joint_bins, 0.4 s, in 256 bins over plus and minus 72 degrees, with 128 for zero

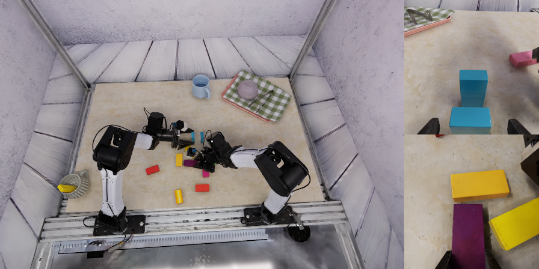R joints 38 100 40 3 -30 -35, 244 -16 16, 11 70 -71, 99 -15 0, 28. L joints -21 127 62 30 64 31, 366 2 43, 0 -96 -27, -100 -1 2, 60. Camera -116 -20 955, 48 -3 -88, -6 -100 0

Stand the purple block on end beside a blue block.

131 115 134 108 135 136 50 128 128 128 128 128 128 171
